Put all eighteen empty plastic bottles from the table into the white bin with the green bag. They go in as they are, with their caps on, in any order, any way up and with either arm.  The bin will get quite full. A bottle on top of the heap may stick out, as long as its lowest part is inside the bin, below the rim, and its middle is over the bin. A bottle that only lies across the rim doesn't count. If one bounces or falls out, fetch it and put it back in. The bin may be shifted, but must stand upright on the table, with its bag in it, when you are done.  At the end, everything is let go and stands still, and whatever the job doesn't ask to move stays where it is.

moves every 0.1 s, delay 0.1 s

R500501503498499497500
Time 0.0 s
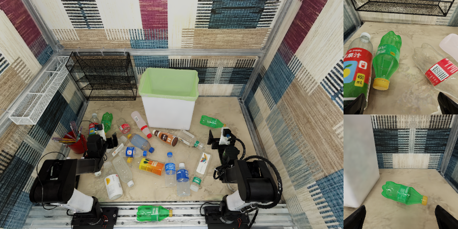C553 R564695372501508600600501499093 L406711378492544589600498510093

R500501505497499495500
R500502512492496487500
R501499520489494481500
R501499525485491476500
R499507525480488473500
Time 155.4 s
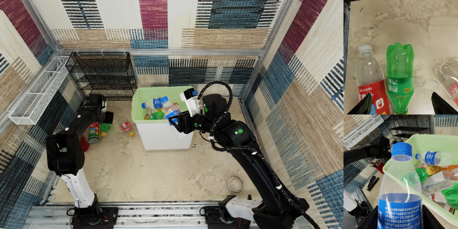C553 R502629353428545553569534564055 L398704401484586548598517501076

R488485558518488488490
R489498553516488487490
R489507548513489486490
R490520540508489486490
R491527536506489485490
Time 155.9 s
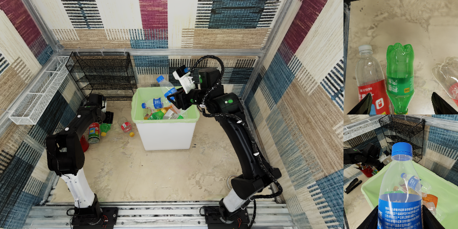C553 R500625375430546555566510575055 L398704401484586548598517501076

R493539528501489485490
R494548523497490485490
R496556515493491485490
R497560511491491485490
R500558507490492486490
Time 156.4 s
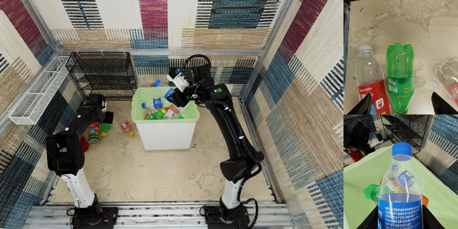C553 R499640382436561546558500581055 L398704401484586548598517501076

R502557505490494487490
R503549504491495489490
R502543503492496491490
R501536504493497494490
R500533505493498495490
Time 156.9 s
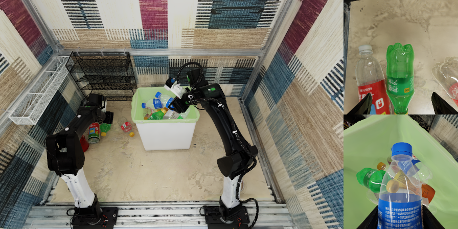C553 R501651382441572538554499584055 L398704401484586548598517501076

R499527505494498497535
R498523506495499498535
R498519506496499499528
R498519506496499499500
R498519506496499499500
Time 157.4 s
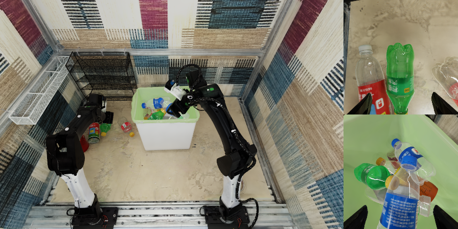C553 R501654381442573536553500585089 L398704401484586548598517501076

R498519506496499499500
R498517505496500499500
R497511504
R497503502
R498502500
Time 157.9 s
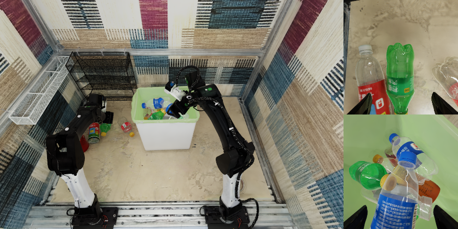C553 R501658383443575534553502585089 L398704401484586548598517501076

R498502500
hold
hold
hold
R500498499
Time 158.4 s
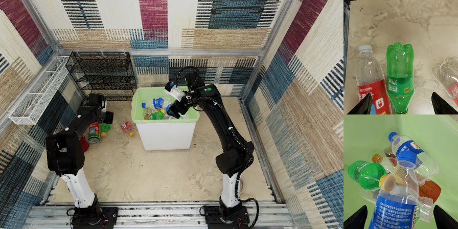C553 R501659383444576533553502585089 L398704401484586548598517501076

R500498499
R500498499
R500497499
R500496500
R500496500
R498490501504500500500 L498506505
R497484503507501500500 L496514509
R505468502513506500500 L492529518
R512453501518511499500 L488543527
R530444492518517501500 L487554531
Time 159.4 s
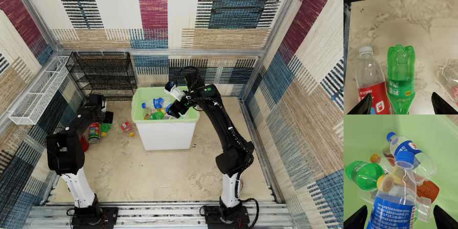C553 R502657384446575538555498583089 L396709404484586548598517502076

R546439483517522503500 L488553533
R563449476510528506500 L492536530
R574459475505532508500 L495522527504501501500
R579475476499535511500 L497511521504501501500
R578487475496535514500 L498508516504501501500
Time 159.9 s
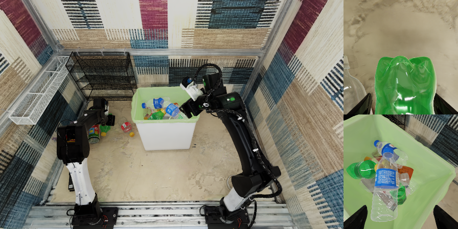C553 R524640373457567561578494562089 L393723411484587546598517502076

R574500472494535514500 L498510512502501500484
R571507470494535513500 L499513510501501500484
R565517468496534509500 L499512507500501500461
R563526467497533505500 L499510505500501500466
R559537468497531499500 L499502504499501500468
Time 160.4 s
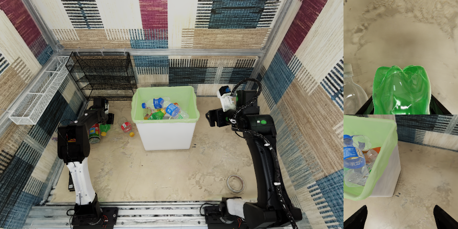C553 R552647358478570568597510522089 L393723413483586548598518502062

R558541471498529495500 L499494504499501500468
R550538478500525492500 L502473503500501499468
R545533482501522490500 L504454501502501498490
R534519490503516491500 L514437491506502494490
R527509495504513492500 L524421483510502490490
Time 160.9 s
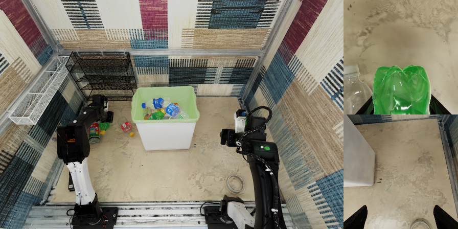C553 R568666345501576565600504493089 L394715412485587548599516501062

R518499500505509494500 L535414476514503485490
R512495502505506496500 L543419471515505481490
R509493502504504497500 L549432468513507479490
R508493502504504497500 L554439469511509478490
R507493501503503497500 L557440471510511478490
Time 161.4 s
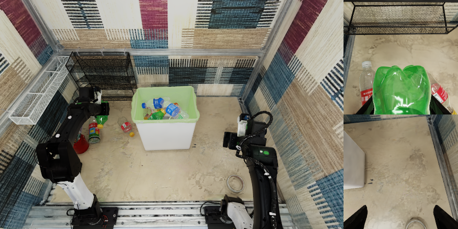C553 R571668345506575566599502489089 L406680402503575566600497499062

R507493501503503497500 L557438471509513478490
R506494501503503498500 L557436472509515479490
R504495501503502498500 L558433473509516480490
R502497500 L561428476510519482490
L562425476512521484490
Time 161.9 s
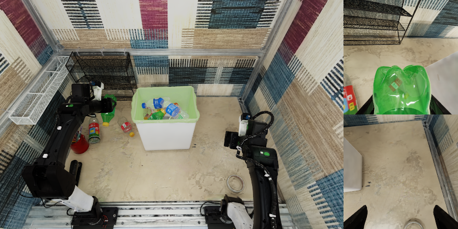C553 R573666345510572568599499486089 L428652390534561571594474478062

L565427477512524486490
R499503500 L567431478512526487490
R499502500 L572438482512529489490
L576447487512531490490
L581465495511533491490
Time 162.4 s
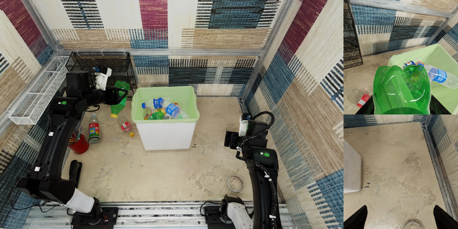C553 R573666345511572568599499486089 L451625382561542567579469447062

L584479500510535493490
L579492503511535494490
L574495504514535494490
L560504501515534496490
L551509500516534497490
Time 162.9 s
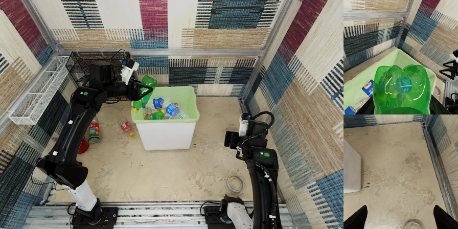C553 R573666345511572568599499486089 L480623382586532539549469418062

L537521494515534499490
L529531488514535501490
L519540481511534503490
L513544476508533504490
L507541475505528503490
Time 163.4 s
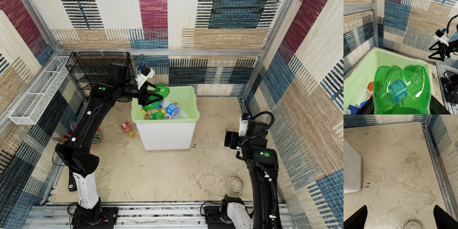C553 R573666345511572568599499486089 L489635379594532509516481403062

L504535476502523502490
L503525481500517501490
L504517485500513500490
L504511490499509499532
L504508493498507498532
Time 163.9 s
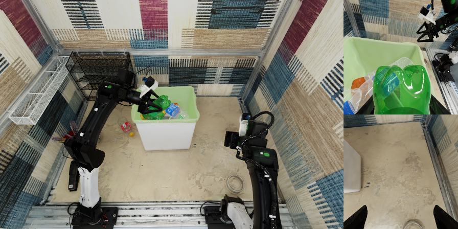C553 R573666345511572568599499486089 L489643373593537494499484401067

L505506497498505497526
L505505499498505497500
L506506500498504498500
L505506500498504498500
L504507500497503498500
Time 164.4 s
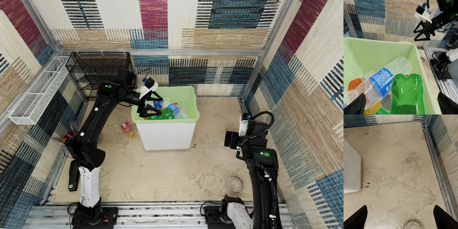C553 R573666345511573568599499486089 L489643373593536491496484401092

L503504500498502499500
L502500499
hold
hold
hold
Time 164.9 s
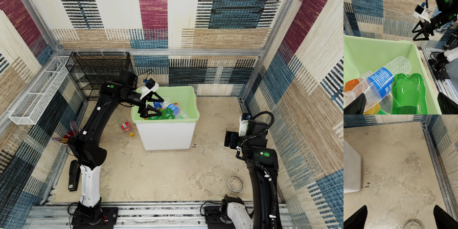C553 R573666345511573568599499486089 L490645373593535489495482402092

hold
hold
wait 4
L495497502500496501500
L491493504500493502500
L475484508500483504500
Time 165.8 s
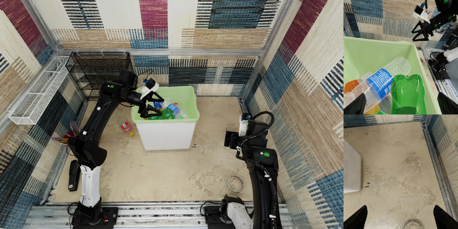C553 R573666345511573568599499486089 L490645373593535489495481402092

L461470510501473505500
L444460512501464505500
L435455516502458504500
L433467520497455502500
L433483523491454500500
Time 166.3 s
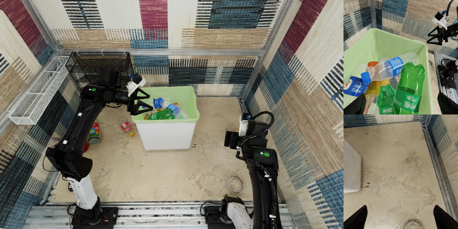C553 R573666345511573568599499486089 L472636375589541521532478408092

L435499526484455498500
L435507527481455496500
L438514525479457495500
L441518521478458495500
L445523518477459496500
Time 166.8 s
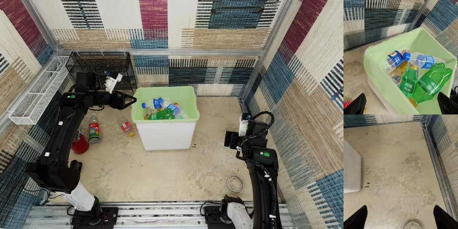C553 R573666345511573568599499486089 L449642385571550550571456445092

L447528517477459497500
L450538515475460500500
L452548515472460502500
L457561517470461506500
L459572519469462510500
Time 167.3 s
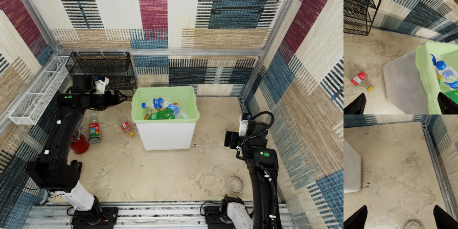C553 R573666345511573568599499486089 L434656390547569556584446496092

L466573517471464516500
L471568514473466521500
L480563511477469527500
L483561510479470531500
L482558506484473531500
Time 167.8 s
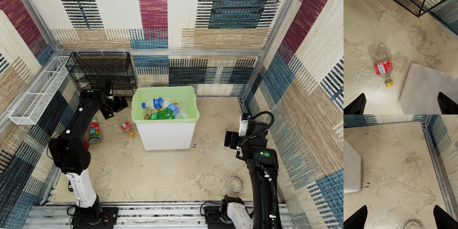C553 R573666345511573568599499486089 L431688398508594534587477543092

L480553503488476530500
L477538499494481523500
L477522501499486517500
L479506502502490511500
L481502501502492509500
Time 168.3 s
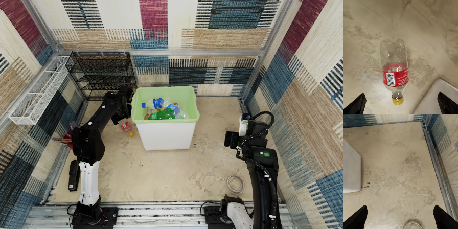C553 R573666345511573568599499486089 L430701398486596525583497555092

L484502500501494507500
L485502500501495507500
L486503499500496506500
L487503499500496506500
L488503499500497505500
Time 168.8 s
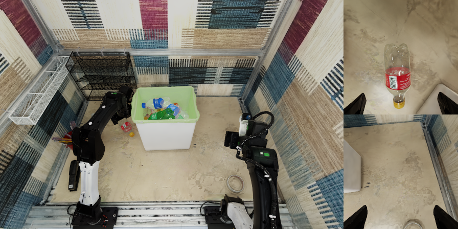C553 R573666345511573568599499486089 L428701398483595526582499558092

L491503499500498504500
L493502499
L496499500
L499498500
L501497501
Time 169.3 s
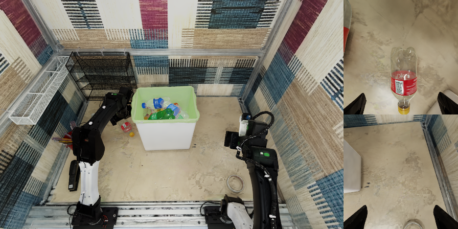C553 R573666345511573568599499486089 L426702398478594525581503559092

L501498500
L501497500
L501498500
L501498500
L501498500
L501498500
L501498500
L501498500
L501498500
L501498500
L501498500
L501498500
L501498500
L499506503
L498514506
L494530512500499498500
L490546516
L488558518
L489566518
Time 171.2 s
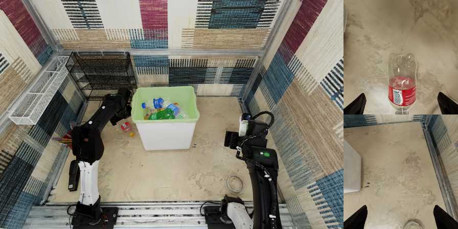C553 R573666345511573568599499486089 L423709402479594527579500561092

L493557514
L496542512
L498527508500502500490
L499520506500501500490
L499520502498501500470
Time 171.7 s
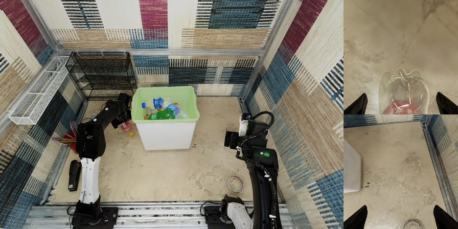C553 R573666345511573568599499486089 L421721406480594528580499561083

L499522500497501500476
L499520498497501500460
L499518497496501501470
L499510496496501501476
L499502497496501501476
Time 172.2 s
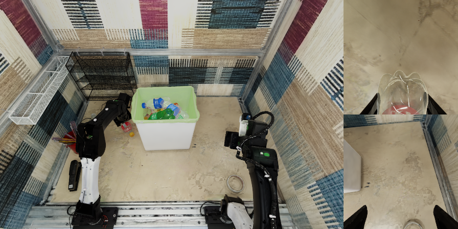C553 R573666345511573568599499486089 L421721407480594529580498560055

L500477497497501500476
L501454498499502500490
L504432497504505498490
L506420491506508496490
L508411485510512495490
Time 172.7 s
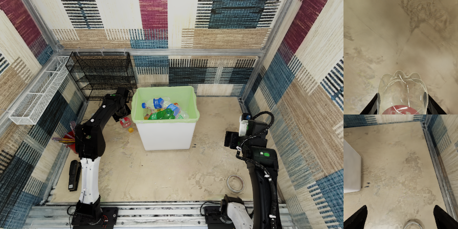C553 R573666345511573568599499486089 L422705407483593531581496558055

L511401486515514493490
L513400487518517493490
L515403489519519492490
L519409489520522492490
L522414489521524493490
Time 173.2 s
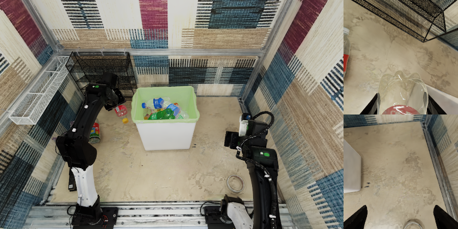C553 R573666345511573568599499486089 L426667403500584554589475539055

L528417488522527493490
L533415489524529493490
L541417490526532492490
L547419490527533492490
L560429492527534493490
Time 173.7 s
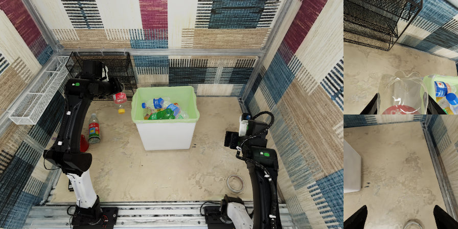C553 R573666345511573568599499486089 L437637399528565571592460501055

L571433495528534493490
L586453503527533495490
L595471511525532497490
L590499519522532504490
L582515523523532509490
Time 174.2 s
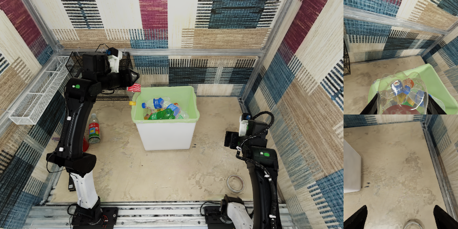C553 R573666345511573568599499486089 L466620396559542569580461455055

L563526521524532515490
L549528516527533519490
L535528512528533520490
L529532509528534521490
L523530506525531519490
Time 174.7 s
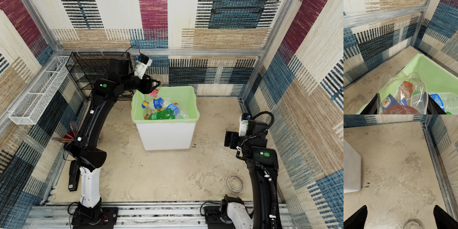C553 R573666345511573568599499486089 L484632400573542553561491422055

L519528504522528517490
L513520502517521512490
L509513500513516508490
L507507500508511504538
L506506502505508502538
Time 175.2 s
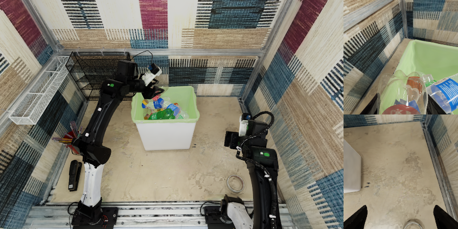C553 R573666345511573568599499486089 L487639400578545544541515410063

L505506503503505500529
L504507504501504500500
L504508504500503499500
L504501503502503499500
L504502504502503499500
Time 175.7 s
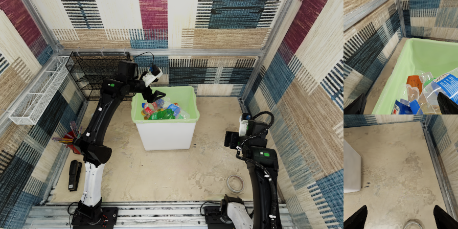C553 R573666345511573568599499486089 L488640400579546542538517409092

L503503504
L502502504
L501501503
hold
hold
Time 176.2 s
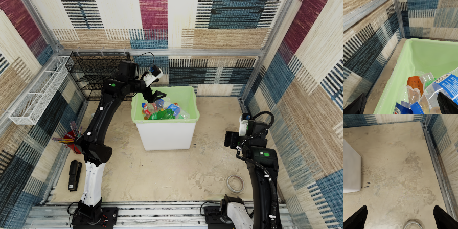C553 R573666345511573568599499486089 L489641401580545540536517409092

hold
hold
hold
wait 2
L495500499498497499500
L489498499496495499500
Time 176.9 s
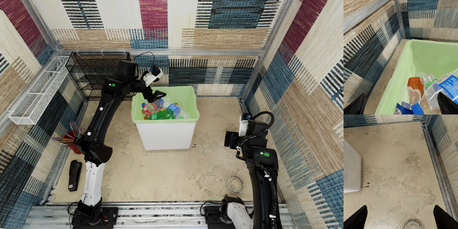C553 R573666345511573568599499486089 L489640401580544541537518409092

L469495495491489497500
L448481490490482495500
L428478486485474493500
L416475488484469492500
L415485491480466492500
